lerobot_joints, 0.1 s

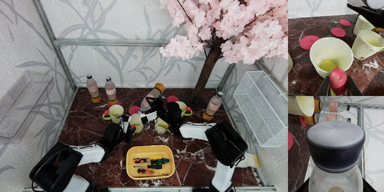R joints 34 106 55 45 -9 -95, 429 14 201, 73 68 -10, 2 12 99, 62. L joints -29 81 22 35 6 -8, 319 104 99, 73 -54 -42, -51 -84 18, 27. Camera -142 51 886, 67 -1 -74, 1 -100 2
{"right_j1.pos": 33.8, "right_j2.pos": 105.9, "right_j3.pos": 55.3, "right_j4.pos": 45.3, "right_j5.pos": -9.0, "right_j6.pos": -95.2, "right_grip.pos": 66, "left_j1.pos": -28.7, "left_j2.pos": 81.0, "left_j3.pos": 21.8, "left_j4.pos": 35.1, "left_j5.pos": 5.8, "left_j6.pos": -8.4, "left_grip.pos": 29}

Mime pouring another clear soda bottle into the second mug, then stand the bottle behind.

{"right_j1.pos": 34.2, "right_j2.pos": 110.8, "right_j3.pos": 57.8, "right_j4.pos": 49.3, "right_j5.pos": -9.2, "right_j6.pos": -99.8, "right_grip.pos": 22, "left_j1.pos": -28.7, "left_j2.pos": 81.0, "left_j3.pos": 21.8, "left_j4.pos": 35.1, "left_j5.pos": 5.8, "left_j6.pos": -8.4, "left_grip.pos": 0}
